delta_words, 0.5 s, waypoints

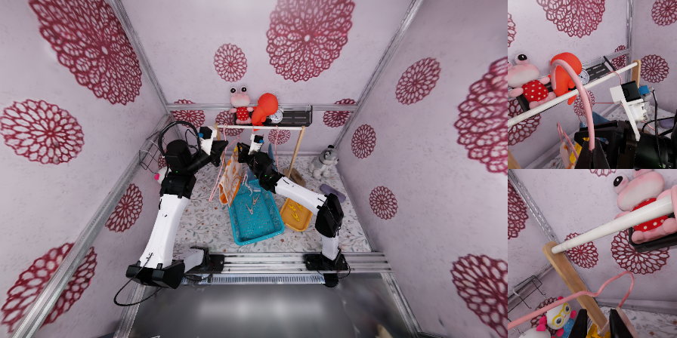R -63 492 552, -51 -12 85, 72 47 50, 19. L -114 395 454, 67 1 74, 74 13 -66, 3. Camera 891, 0 77 63, 100 0 0

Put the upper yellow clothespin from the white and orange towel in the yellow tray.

R right 1 up 8 near 2 tipaway 1 ccw 1 close 2 L down 6 away 1 tipnear 1 close 3
